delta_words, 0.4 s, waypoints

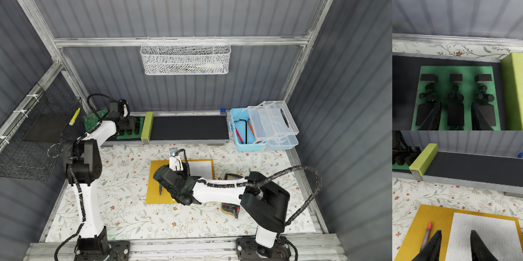R -95 742 417, -16 48 86, 98 1 17, 33. L -377 793 707, -6 73 68, 100 1 9, 33. Camera 891, -1 78 63, 100 1 0

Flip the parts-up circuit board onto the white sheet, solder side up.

R right 84 up 68 away 28 tipaway 19 ccw 4 tipleft 4 open 9 L down 20 near 4 tipnear 2 close 1
